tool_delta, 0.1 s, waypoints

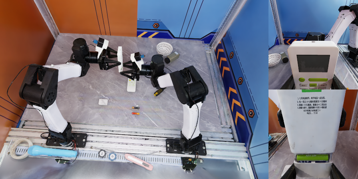R -48 671 517, -100 0 6, 6 4 100, 53. L -69 596 521, 100 0 -6, -6 -4 -100, 54. Camera 842, 1 86 50, 100 -1 0

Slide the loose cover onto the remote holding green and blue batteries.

R523499503500502498490 L500502501499500500458
